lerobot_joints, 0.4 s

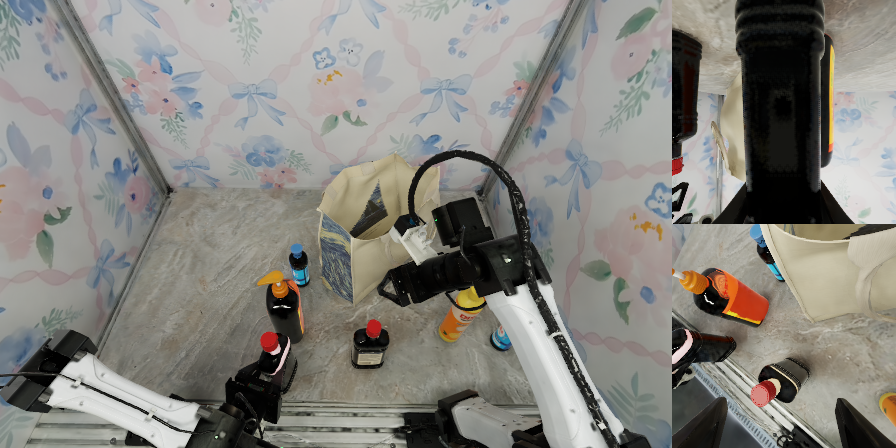R joints 18 67 87 -81 -23 -4, 206 -170 292, 28 50 -82, 51 -80 -31, 76. L joints -108 75 48 -67 -65 85, 86 77 164, 86 -26 -44, 28 96 -2, 39. Camera -112 -52 856, 64 1 -77, 1 -100 0
{"right_j1.pos": 18.4, "right_j2.pos": 67.4, "right_j3.pos": 86.8, "right_j4.pos": -81.3, "right_j5.pos": -22.8, "right_j6.pos": -3.9, "right_grip.pos": 82, "left_j1.pos": -107.7, "left_j2.pos": 74.6, "left_j3.pos": 48.5, "left_j4.pos": -66.6, "left_j5.pos": -64.8, "left_j6.pos": 85.3, "left_grip.pos": 42}

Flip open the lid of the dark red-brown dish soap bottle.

{"right_j1.pos": 48.9, "right_j2.pos": 86.5, "right_j3.pos": 103.2, "right_j4.pos": -82.0, "right_j5.pos": -7.1, "right_j6.pos": 25.5, "right_grip.pos": 98, "left_j1.pos": -105.3, "left_j2.pos": 70.6, "left_j3.pos": 45.2, "left_j4.pos": -77.2, "left_j5.pos": -64.4, "left_j6.pos": 76.3, "left_grip.pos": 0}
